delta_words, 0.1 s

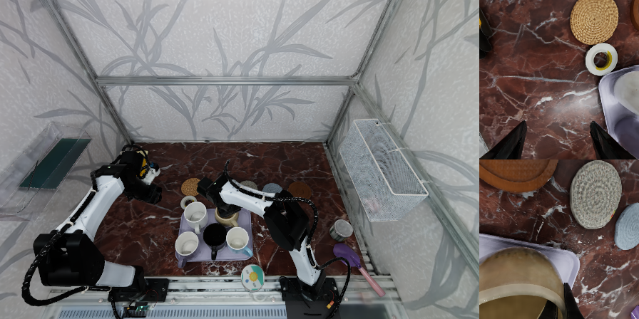R -16 807 403, 27 92 27, 89 -35 31, 7. L -352 732 414, 6 97 24, 97 0 -25, 70. Camera 883, 0 77 64, 100 0 0

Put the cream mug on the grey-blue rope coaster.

R right 8 up 34 away 23 tipaway 1 tipleft 1 close 7 L right 0 tipaway 0 close 1
